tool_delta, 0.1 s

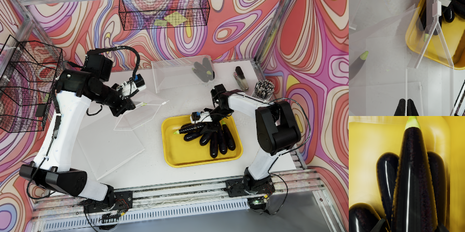R 109 813 407, -56 81 -15, -22 3 98, 51. L -171 574 377, 42 87 24, 51 -1 -86, 1. Camera 865, -2 86 50, 100 3 0

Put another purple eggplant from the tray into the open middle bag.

R504502492498501499501 L500500500500500500499
